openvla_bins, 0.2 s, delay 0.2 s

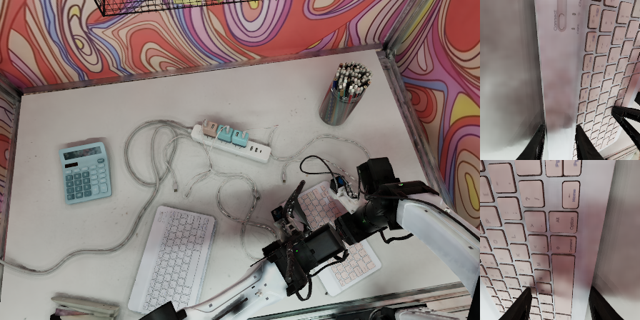R 270 171 761, -11 43 89, 88 -37 29, 58. L 166 218 742, 38 13 92, 80 -54 -25, 31. Camera 792, 0 -35 -94

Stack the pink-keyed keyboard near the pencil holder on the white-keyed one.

115 121 103 120 116 146 121 117 121 113 128 132 139 83
